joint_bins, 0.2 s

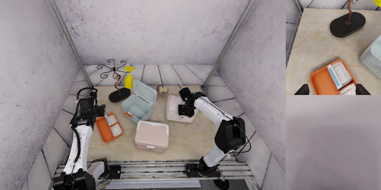R joints 15 98 81 -65 6 24, 336 -229 143, 17 -5 -99, -16 -99 2, 43. L joints 10 62 56 -35 5 3, 329 349 245, 75 5 -65, 7 -100 0, 59. Camera -121 75 900, 65 -2 -76, -2 -100 1

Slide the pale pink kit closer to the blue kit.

134 107 102 157 141 132 111 128 128 128 128 128 128 167
